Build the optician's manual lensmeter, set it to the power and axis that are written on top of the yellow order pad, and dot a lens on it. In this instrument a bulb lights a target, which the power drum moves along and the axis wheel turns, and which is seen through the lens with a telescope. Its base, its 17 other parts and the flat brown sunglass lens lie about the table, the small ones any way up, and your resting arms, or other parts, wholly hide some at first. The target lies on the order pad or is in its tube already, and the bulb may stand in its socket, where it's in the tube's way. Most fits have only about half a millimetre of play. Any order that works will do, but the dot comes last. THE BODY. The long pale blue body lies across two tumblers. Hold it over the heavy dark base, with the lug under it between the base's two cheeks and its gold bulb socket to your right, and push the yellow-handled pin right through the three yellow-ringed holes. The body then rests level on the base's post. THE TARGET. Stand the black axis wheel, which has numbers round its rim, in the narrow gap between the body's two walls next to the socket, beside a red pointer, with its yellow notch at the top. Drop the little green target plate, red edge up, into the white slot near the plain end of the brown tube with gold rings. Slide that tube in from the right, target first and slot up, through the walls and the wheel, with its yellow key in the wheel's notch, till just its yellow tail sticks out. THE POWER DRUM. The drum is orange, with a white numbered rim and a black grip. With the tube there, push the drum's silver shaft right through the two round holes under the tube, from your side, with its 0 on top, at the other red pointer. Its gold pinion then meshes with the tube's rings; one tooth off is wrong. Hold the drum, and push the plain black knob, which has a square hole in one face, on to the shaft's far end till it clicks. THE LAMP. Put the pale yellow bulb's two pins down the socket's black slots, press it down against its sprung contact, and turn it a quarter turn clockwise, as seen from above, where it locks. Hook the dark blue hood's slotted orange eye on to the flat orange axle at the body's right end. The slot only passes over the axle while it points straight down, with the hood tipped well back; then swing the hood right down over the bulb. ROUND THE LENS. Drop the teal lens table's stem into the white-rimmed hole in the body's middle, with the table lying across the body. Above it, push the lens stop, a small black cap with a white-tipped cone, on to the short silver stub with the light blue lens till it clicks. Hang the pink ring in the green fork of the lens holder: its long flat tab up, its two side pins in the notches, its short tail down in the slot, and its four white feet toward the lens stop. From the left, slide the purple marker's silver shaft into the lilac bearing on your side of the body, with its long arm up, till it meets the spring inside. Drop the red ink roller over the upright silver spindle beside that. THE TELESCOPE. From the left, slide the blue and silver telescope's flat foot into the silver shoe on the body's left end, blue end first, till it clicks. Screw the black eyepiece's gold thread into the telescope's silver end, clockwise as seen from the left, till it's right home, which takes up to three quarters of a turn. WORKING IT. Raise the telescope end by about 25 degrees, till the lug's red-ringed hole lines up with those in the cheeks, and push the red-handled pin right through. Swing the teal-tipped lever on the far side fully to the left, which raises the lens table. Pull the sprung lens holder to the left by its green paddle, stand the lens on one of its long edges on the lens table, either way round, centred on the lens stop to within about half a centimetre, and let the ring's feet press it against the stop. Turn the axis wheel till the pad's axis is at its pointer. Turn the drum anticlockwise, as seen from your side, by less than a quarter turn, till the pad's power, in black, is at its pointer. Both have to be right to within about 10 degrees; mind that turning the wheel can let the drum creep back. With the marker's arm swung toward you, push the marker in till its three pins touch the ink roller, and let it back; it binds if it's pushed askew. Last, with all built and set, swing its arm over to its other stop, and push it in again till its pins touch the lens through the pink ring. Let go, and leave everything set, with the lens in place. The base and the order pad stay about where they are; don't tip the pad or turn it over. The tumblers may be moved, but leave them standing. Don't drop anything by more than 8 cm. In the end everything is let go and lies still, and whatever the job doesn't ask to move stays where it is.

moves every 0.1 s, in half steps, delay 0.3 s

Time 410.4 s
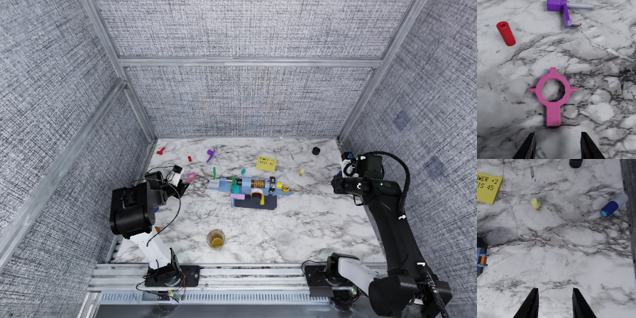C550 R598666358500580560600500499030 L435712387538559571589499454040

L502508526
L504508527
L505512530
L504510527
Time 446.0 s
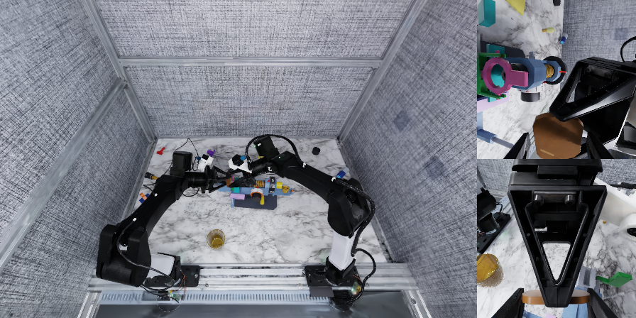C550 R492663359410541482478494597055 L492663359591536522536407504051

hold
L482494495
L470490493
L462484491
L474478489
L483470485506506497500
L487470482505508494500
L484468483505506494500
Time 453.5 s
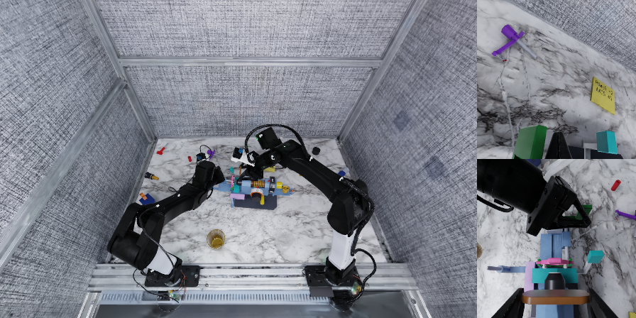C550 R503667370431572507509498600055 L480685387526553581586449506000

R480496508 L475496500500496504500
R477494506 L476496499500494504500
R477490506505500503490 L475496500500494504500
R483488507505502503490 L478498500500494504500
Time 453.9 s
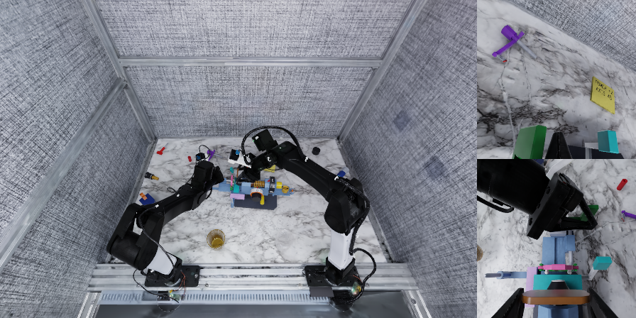C550 R500670369431572506508500600055 L479685387527552581586448505000

R489486508506502501490 L483502498499496506500
R494486508506502501490 L488506496497496505500
R494488508506502501490 L491508495
R494488508506502501490 L493508496
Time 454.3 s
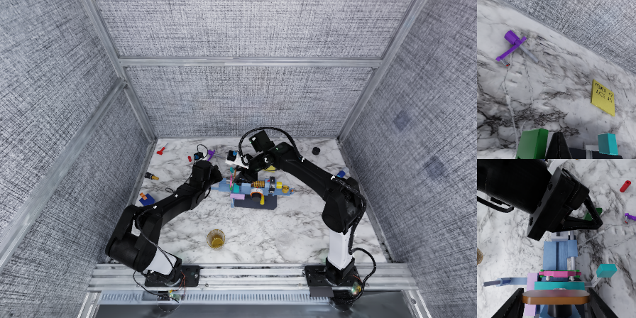C550 R498671369431572505508501600055 L477683387526551582586449505000

R494488508506500501490 L495508497
R495488506 L496508498
R497492505 L499506497
L499506497
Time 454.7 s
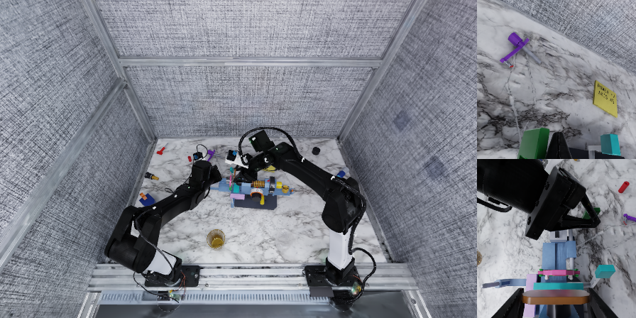C550 R498670369430572506508500600055 L476683387524552582586450506000

L501506498
L501504498
L501504498
L501504498
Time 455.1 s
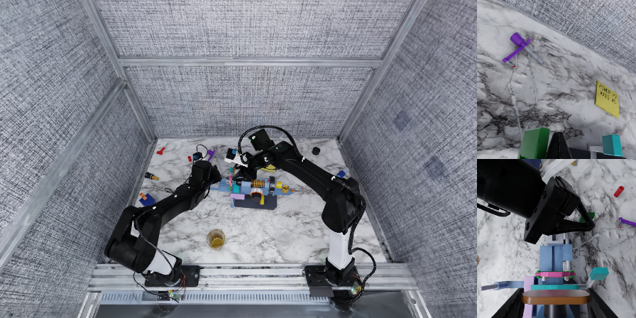C550 R497669370430571507509498600055 L476683387523552582586450507000

L501504498
L501504498
L501504498
L501504498
L501504498
L501504498
L496506500
L489506499
L485508499
L487506500
L491506500
L496506498
L496506498
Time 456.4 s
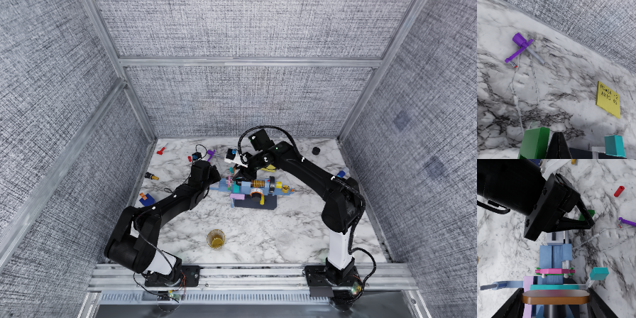C550 R497669370430571507508498600055 L475683387523552582586450508000

L496506498
L496506498
L496506498
L498506499
L498506499
L498506499
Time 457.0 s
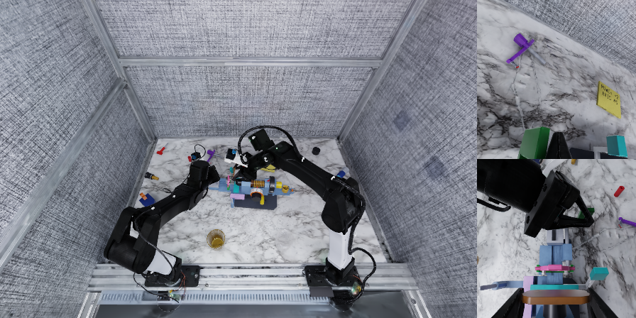C550 R497669370430571507508498600055 L474683387523552582586450507000

L498506499
L498506499
L498506499
L498506499
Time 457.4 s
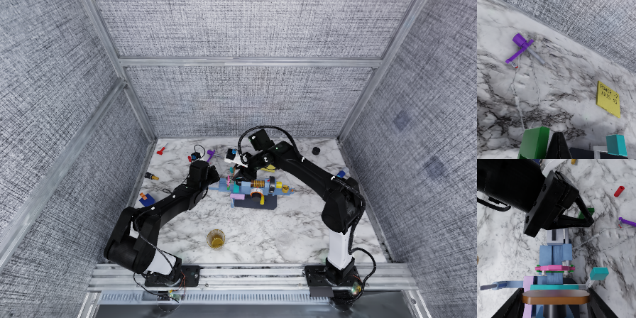C550 R497669370430571507508498600055 L474684387524552582586450507000

L498506499
L498506499
L498506499
R498520499 L498506499
R498538499 L498506499
R496536498 L498504499
R495532502 L498504499
R490522506504500502490 L498504499
R491526504 L498504499
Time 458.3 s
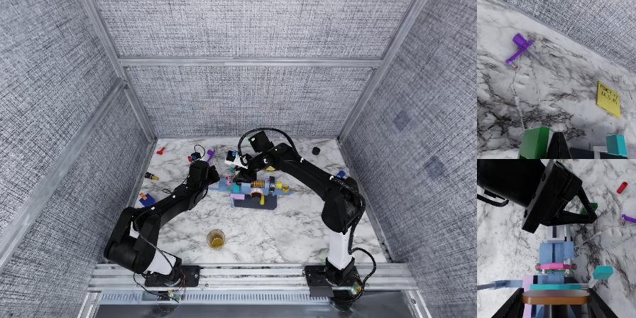C550 R497673370431572506508499600055 L474684387524552582586450506000

R494520503 L498504499
R498520504 L498504499
R501516507 L498504499
R503518508 L498504499
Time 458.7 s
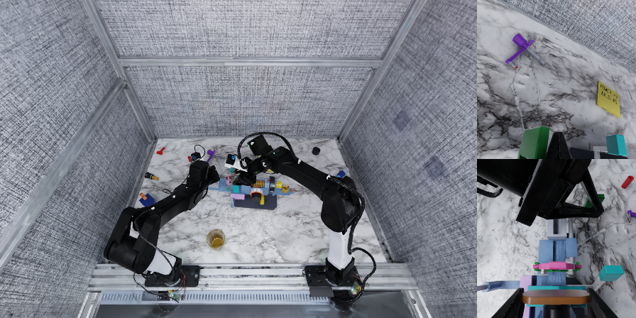C550 R497677370431572506508499600055 L474684387524552582586450506000

R503518506 L498504499
R503520506502502501490 L498504499
R503522506 L498504499
R503514506 L498504499
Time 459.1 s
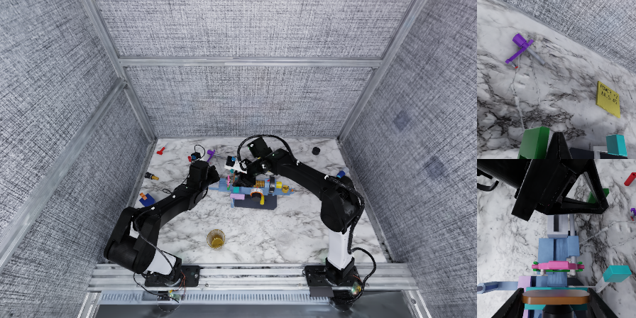C550 R497679370431572506508499600055 L474684387524552582586450506000

R501506507 L498504499
R499502506
R500502504
R502502505
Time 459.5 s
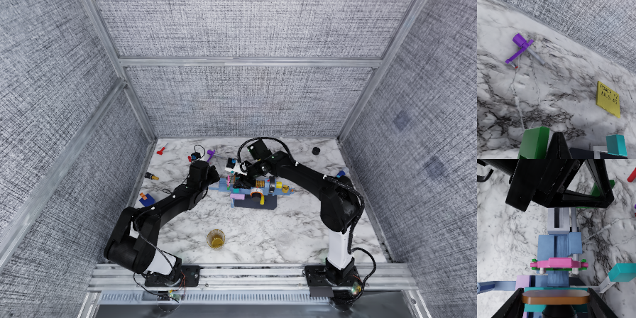C550 R497682369431572506508499600055 L474684387524552582586450506000

R502504505
R501504503
hold
hold
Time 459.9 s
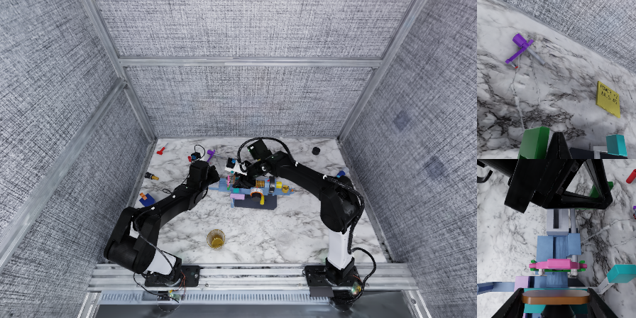C550 R497682370431572506508499600055 L474684387524552582586450506000

hold
hold
hold
hold
